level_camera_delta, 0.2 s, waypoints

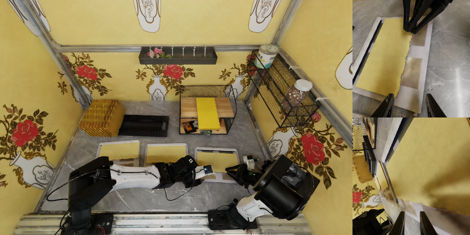R 255 756 278, -67 58 46, 45 81 -37, 19. L 112 736 257, 71 66 23, 14 19 -97, 42. Camera 799, 0 77 64, 100 1 0

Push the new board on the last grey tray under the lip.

R508516493494483482501 L528506517499500501506
